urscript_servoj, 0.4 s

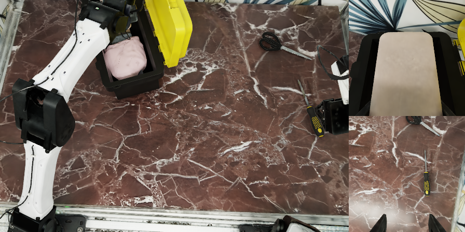R joints -21 73 80 -72 -16 -31, 282 -363 250, 48 11 -87, 23 -97 1, 52. L joints -21 136 128 -41 -30 -29, 599 169 159, 71 27 -66, 33 -94 -2, 67. Camera 18 -37 891, 34 2 -94, 5 -100 -1
servoj([-0.3709, 1.2703, 1.3981, -1.2497, -0.2752, -0.5441]) # right
rq_move(117) # right
servoj([-0.3588, 2.3762, 2.2370, -0.7157, -0.5169, -0.5016]) # left
rq_move(75) # left

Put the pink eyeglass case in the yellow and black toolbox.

servoj([-0.3526, 2.3594, 2.2013, -0.6591, -0.5217, -0.4852]) # left
rq_move(104) # left
